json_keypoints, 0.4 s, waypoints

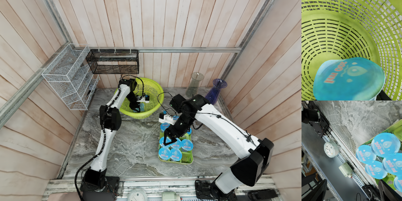R 183 -55 215, -34 40 -85, 62 -59 -52, 81. L 479 148 55, -9 -36 -93, -99 -8 13, 51. Camera -51 28 799, 63 4 -77, 6 -100 0
{"right": {"points": [223.8, -103.2, 317.1, 152.1, -25.0, 241.7, 214.3, -84.3, 188.7]}, "left": {"points": [490.0, 190.7, 166.4, 443.4, 144.9, 59.6, 513.9, 150.8, 50.2]}}

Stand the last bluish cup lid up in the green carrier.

{"right": {"points": [239.6, -107.0, 325.8, 179.1, -11.2, 261.7, 218.2, -81.1, 200.0]}, "left": {"points": [460.9, 191.1, 268.7, 452.4, 144.3, 157.5, 483.2, 146.6, 158.5]}}
